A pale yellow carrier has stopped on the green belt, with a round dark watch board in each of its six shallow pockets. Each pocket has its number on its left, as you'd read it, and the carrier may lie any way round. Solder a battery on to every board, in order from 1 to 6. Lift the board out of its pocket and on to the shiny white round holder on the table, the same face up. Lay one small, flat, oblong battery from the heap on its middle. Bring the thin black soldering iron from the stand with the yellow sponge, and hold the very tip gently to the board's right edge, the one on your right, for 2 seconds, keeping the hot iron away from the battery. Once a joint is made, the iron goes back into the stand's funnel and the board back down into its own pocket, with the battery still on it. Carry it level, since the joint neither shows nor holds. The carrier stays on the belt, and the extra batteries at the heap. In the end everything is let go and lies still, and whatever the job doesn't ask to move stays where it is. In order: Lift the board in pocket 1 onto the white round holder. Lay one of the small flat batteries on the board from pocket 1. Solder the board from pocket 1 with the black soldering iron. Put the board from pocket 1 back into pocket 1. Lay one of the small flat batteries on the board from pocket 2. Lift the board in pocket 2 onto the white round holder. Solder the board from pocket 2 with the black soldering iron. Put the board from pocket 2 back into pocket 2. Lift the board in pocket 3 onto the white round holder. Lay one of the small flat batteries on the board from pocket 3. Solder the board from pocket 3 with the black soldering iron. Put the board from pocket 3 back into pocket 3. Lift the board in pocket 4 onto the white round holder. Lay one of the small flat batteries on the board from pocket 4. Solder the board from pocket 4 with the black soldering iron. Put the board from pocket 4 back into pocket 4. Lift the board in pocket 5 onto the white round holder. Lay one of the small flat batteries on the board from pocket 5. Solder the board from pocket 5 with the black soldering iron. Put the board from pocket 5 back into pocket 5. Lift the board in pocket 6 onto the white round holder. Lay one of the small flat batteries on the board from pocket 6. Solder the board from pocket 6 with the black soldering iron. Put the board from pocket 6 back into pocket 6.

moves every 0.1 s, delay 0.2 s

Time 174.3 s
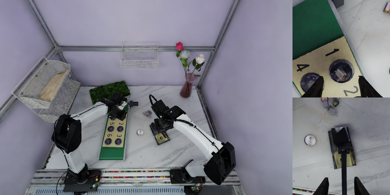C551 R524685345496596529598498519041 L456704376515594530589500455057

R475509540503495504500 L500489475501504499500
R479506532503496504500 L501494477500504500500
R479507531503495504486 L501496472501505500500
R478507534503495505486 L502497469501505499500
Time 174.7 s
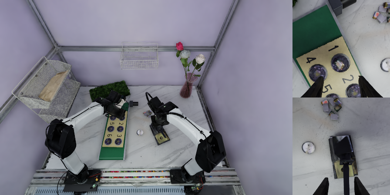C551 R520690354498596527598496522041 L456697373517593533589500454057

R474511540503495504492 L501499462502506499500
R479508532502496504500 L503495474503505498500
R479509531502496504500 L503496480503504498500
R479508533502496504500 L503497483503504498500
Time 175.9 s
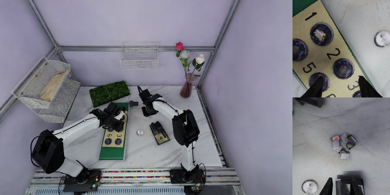C551 R506705381495596528595497530027 L455702354518594528584500446057

R483513526501496503500 L503512500
R487512518500497502500 L503512499500501500500
R491513512500498502500 L502510498
R493512508500498502500 L502508498500501500500
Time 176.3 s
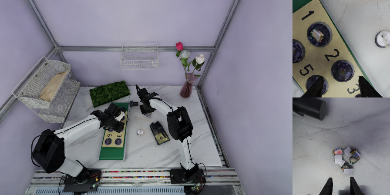C551 R502710388494596528595497532027 L455704354518594529584500446057

R493512508500498503500 L502506498
R493513508500498503500 L502507497
R494513507500498503500 L502508497499501500500
R494511506 L501507497
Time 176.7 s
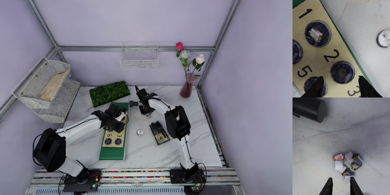C551 R501714389494596527594497533027 L455706355518594528584500446057

R495511504 L502506497
R496513503 L502504497
R497515501498499501500 L502503498
R498516499 L502503498
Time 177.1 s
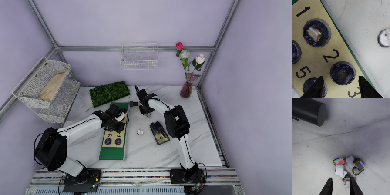C551 R500715391493596529594497533027 L455707354517595527584500446057

R499515498497499501500 L502503497
R498510499 L502503497
R498508499 L502501498
R498508499
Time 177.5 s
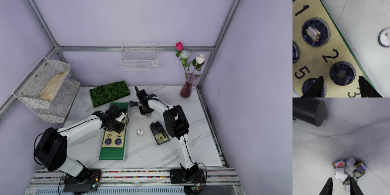C551 R500717391493596528594497533027 L455707354517595527584500446057

R499508499 L501498501
R499508499
R500507499
R499504499
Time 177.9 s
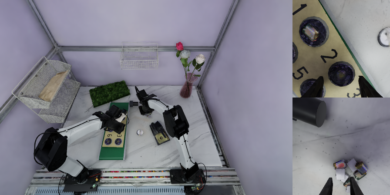C551 R500718391492596528594498533027 L456708354517595527584500446057

hold
hold
hold
hold
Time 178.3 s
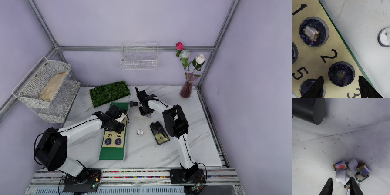C551 R500720391492596526594499534027 L456708354518595527584500446057

L500501500
L500504500
R499502500 L500507500
R498505500 L500509499
R498506500 L500509500
R498509500 L501509500
R498510499 L501508500
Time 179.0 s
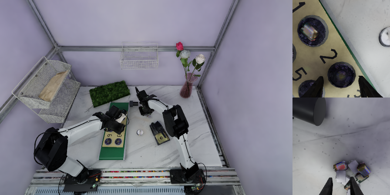C551 R499720391491596527594499534027 L456709354518594528584500446057

R498509499 L501508500
R498506499 L501507500
R498503500 L500506500
R498501500 L500506499
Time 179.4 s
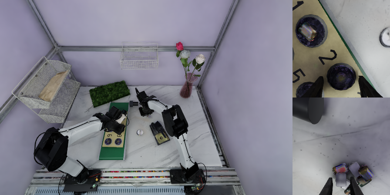C551 R499722391492596526594499534027 L456710354518594528584500446057

R498501499 L500507499
R499502499 L499506499
R499502499 L499505499
R499502499
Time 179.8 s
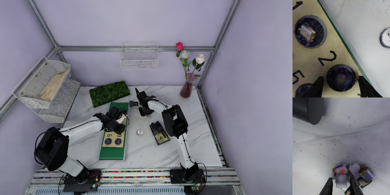C551 R499722391491596526594499534027 L456711354518594528584500446057

hold
hold
hold
hold
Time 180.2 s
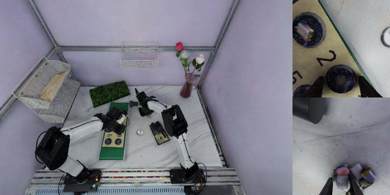C551 R499723391491596526594499534027 L456712354518594528584500446057

R500499500500500500483
R500499500500500500483 L500501500
R500499500500500500490 L500501500500500501480
R500499500500500500495 L500501500500500501480
R500499500500500500495 L500501499500500501488
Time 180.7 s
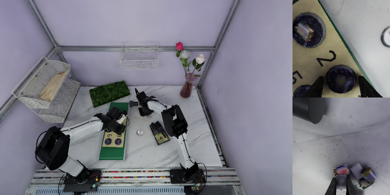C551 R499723391491596526594499534015 L456712354518594528584500446053

R500499500500500500495 L500501499500501501494
R500499500500500500505 L500500499500501501494
L499501499500501501494
L500501499499501500504
hold
R500494500
R500489501501500500500
R500477501 L499494500500500500500
R499464502 L499487500
R499462502497500499500 L501474500501501500500
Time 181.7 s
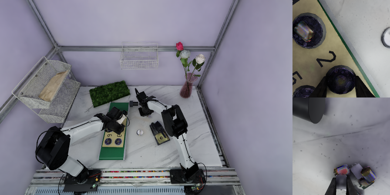C551 R499723391492596526594499534015 L456712354518594528584500446043

R499463501492500498500 L502460500
R501475497490500497500 L511459503503503498500
R506493491488500495500 L517463503504506497500
R511507484488500494500 L528476500503510498500
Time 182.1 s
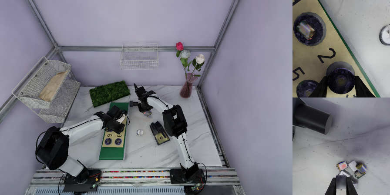C551 R497712394491596526594499534015 L456708353516595526584500445043

R510507487491500496500 L537486500502514498500
R507502493495500498500 L531490502502511498500
R503497498 L532497503502511498500
R502497500 L535498504502512498500
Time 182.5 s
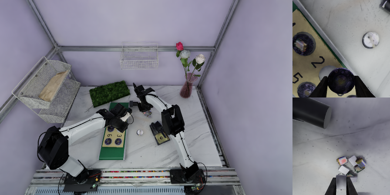C551 R498713391496598517594498534015 L465703353520595525578501437043

R501497501 L544498507503514497500
L548501508504516496500
L547504508504515496500
L538501508504512496500
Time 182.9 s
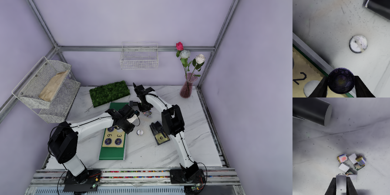C551 R498712391496599516594499534015 L475707352521596520569500427043

L535503509504510496500
L530504509504509495500
L526504510504507495500
L520505508503505495500
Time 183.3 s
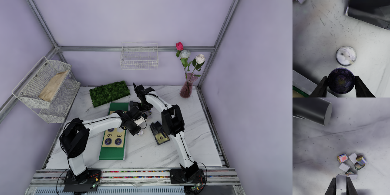C551 R498712391496599515594499534015 L485712352523596517559500419043

L516503509504504495500
L514502509504503495500
L511503507503502496500
L509505505502502497500
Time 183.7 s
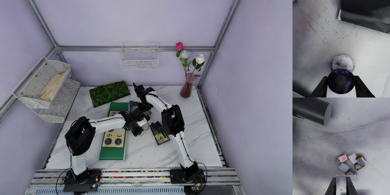C551 R498712391496599515594499534015 L488717352524596516556500417043

L507504503502501497500
L505504502501501498500
L504505502
L505506502
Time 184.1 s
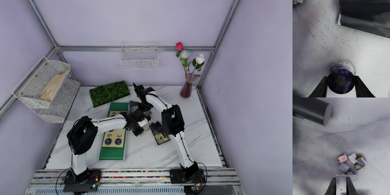C551 R499712391496599515594499534015 L490719353525595517555500416043

L504504502
L504501502
L504498502
L504498502502501498500
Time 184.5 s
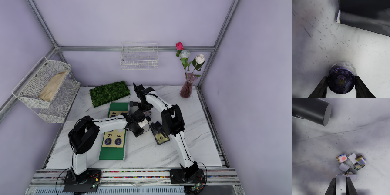C551 R499712391496599515594499534015 L490721353525595517555500416043

L504498502
L504498502
L503498502
L502498501
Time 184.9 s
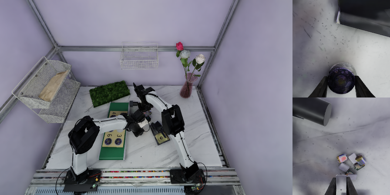C551 R499712391496599515594499534015 L490721353526595517555501416043

L501498501
hold
hold
L500501499
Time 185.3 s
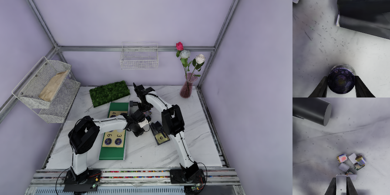C551 R499712391496599515594499534015 L491721354527595518554501416043

L500502499499500500500
L500502499
hold
L500501500499500500515
L500501500499500500515
L500501500499500500511
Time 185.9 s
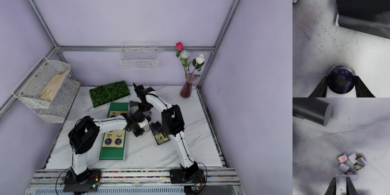C551 R498712391496599515594499534015 L491722353527595518554500416045

hold
hold
hold
hold
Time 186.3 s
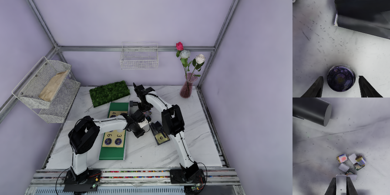C551 R498712391496599516594499534015 L491722353527595517554500416057

hold
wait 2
L500491501501500500500
L501483502502500499500
L499468502503499498500
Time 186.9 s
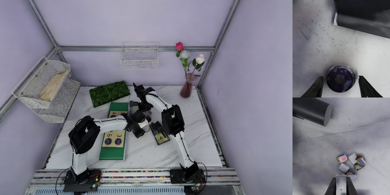C551 R498712391496599516594499534015 L491722353527595517554500416057

L497455501504498497500
L497457501504498496500
L488457497505496495500
L479464492506494495500
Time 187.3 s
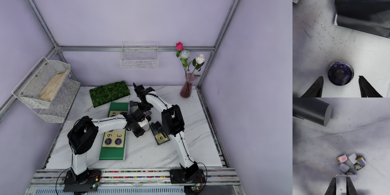C551 R498712391496599516594499534015 L490718353527595516554500416057

L466470485505491494500
L459474483506489494500
L461476487506488493500
R499495496501501501500 L463480489508487492500
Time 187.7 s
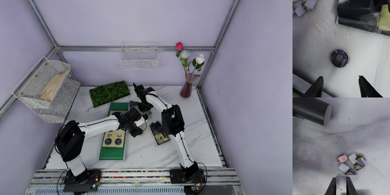C551 R498712391496599516594499534015 L485708349531593521556500417057

R498491493502501501500 L463484490509487491500
R497489491503501501500 L464488490508487492500
R495482478505502503500 L465490492508487492500
R489473467508503505500 L466492493508487492500
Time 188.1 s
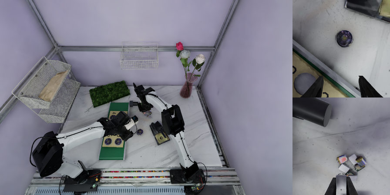C551 R499713391496599515594499534015 L472703342533590527563500422057

R488471470508503505500 L473495495507489494500
R484473471509504505500 L478496497506490495500
R486483471509506504500 L484496500506492495500
R491493461506507503500 L482499499505492496500
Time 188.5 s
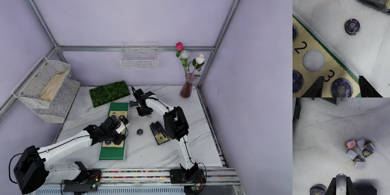C551 R496709381493598518594500535015 L462702338535587535570500428057

R493493470505506502500 L486498500504493496500
R491489472507506504500 L490497501504494497500
R491488472508507504500 L492498502504494497500
R493489467507507503500 L491500501503494498500
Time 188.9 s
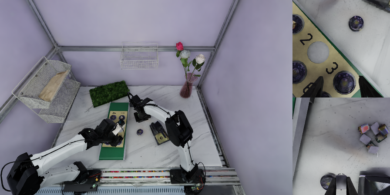C551 R492709369493598521594500533015 L458702336536585538573500431057

R490493466507506503500 L492499502503495498500
R491498470507506503500 L495497504503495498500
R497500480505506502500 L496498504503496498500
R500506490504506502500 L496498503503496498500
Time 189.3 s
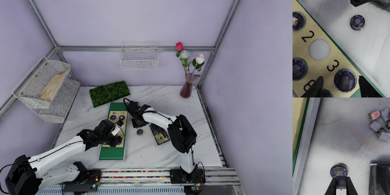C551 R489708358492596525595500531015 L456702336536585539574500433057

R501508498504506502500 L496498503503496498500
R502512498504505501500 L497498503503497498500
R502512497503503500500 L499497504502498499500
R501507498503502500500 L500498503
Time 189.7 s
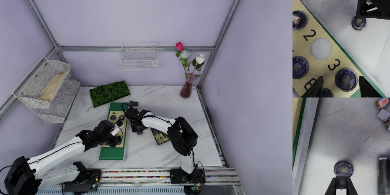C551 R488712354492596527596501528015 L455702336535585540575500434057

R501508498
R503509498501502499500
R504512497
R505514496500502497500
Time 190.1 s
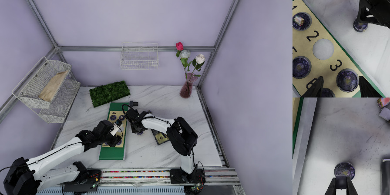C551 R487714354491595528596501527015 L455702336535584542576500435057

R505515496499502497500
R506514495499502497500
R506513495499502497500
R506510495500502497500
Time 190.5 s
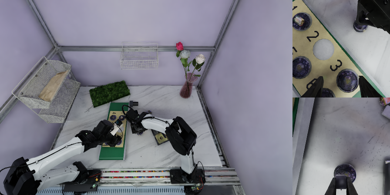C551 R487716355491596528596501527015 L455702337535584542576500435057

R505509496500501497500
R505508496500501497500
R505507496
R505507496
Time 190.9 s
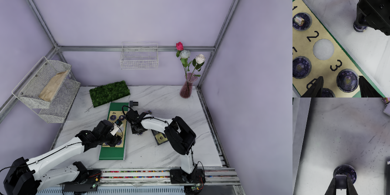C551 R487717354492596527596501526015 L455702337535584542576500435057

R505506496
R505505496
R503504497
R502501499
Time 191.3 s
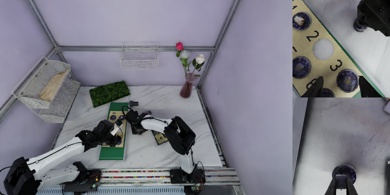C551 R488718354493596527596499526015 L455702337535584542576500435057

hold
hold
hold
hold
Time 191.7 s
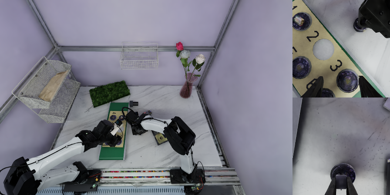C551 R489719353495596528597498526015 L455702337535584542576500435057

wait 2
R500501500
R500504500499500500500
R501505499
R501506499499500499500
R501505499
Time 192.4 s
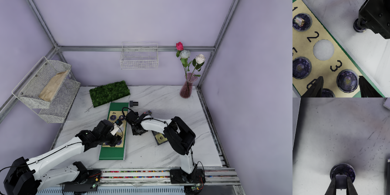C551 R489719353495596528597498525015 L455702337535584542576500435057

R500504500
R500502500499500499515
R499501500499500500515
R499501501499500500510
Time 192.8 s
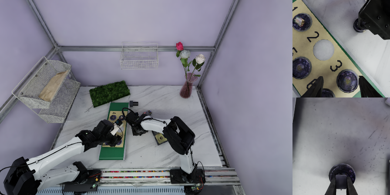C551 R489721353495596527597497525017 L455702337535584542576500435057

hold
hold
R499499501
R498487502501500502500
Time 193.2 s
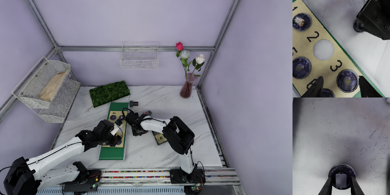C551 R489721353496596526597497526029 L455702337535584542576500435057

R497475502502500503500
R499455502503500504500
R502436501504500506500
R516430495505501506522
R531434488504502505522
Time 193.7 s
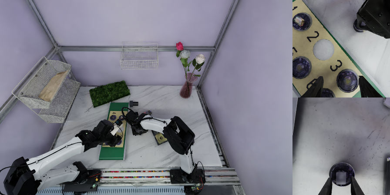C551 R489717353496596527597497526029 L455702337535584542576500435057

R549446480501502502512
R561458475499502499500
R567464471498502497500
R565465470498501497500
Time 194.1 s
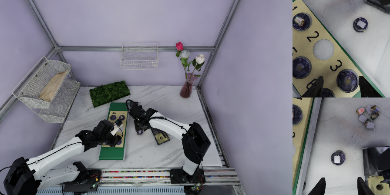C551 R496696351489594533597503523051 L455702337535584542576500435057

R559466471
R555470472498499498500
R546479474497498497500
R537487477496498497500
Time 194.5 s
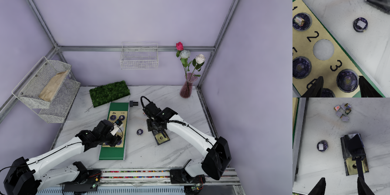C551 R515683345491593535598503518051 L455702337535584542576500435057

R525494482496497497500
R516505486496497497500
R511510490496497498500
R508513492497497499500
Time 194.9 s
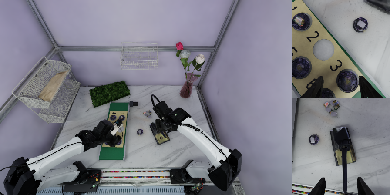C551 R525678341493594534599501517051 L455702337535584542576500435057

R506512494498498500500
R503509496499498500500
R500507498
R499507500500498502500
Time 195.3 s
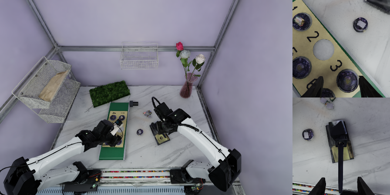C551 R528682339496596529598498517051 L455702337535584542576500435057

R499506500
R499505500500498501500
R498505501
R498505500
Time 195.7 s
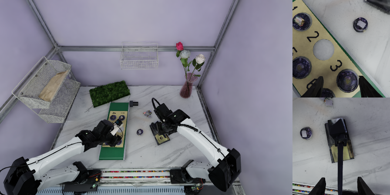C551 R528684338496596528598498518051 L455702337535584542576500435057

R499504500
R499503500
R500502500
R499502499
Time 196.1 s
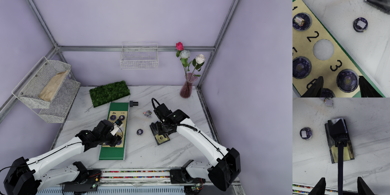C551 R528685339496596528598498518051 L455702337535584542576500435057

R499502499
hold
hold
hold
hold
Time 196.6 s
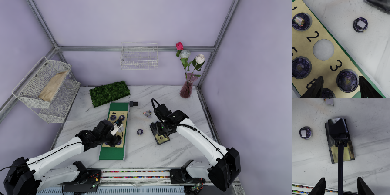C551 R528686339496596528598498519051 L455702337535584542576500435057

hold
hold
hold
hold
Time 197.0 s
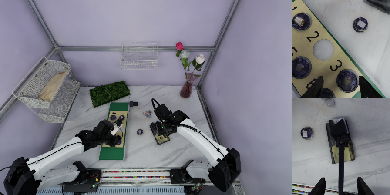C551 R527685339495596528598499519051 L455702337535584542576500435057

hold
R500506501
R498511503500501501500
R496522506501501502500
R493527509502501504500
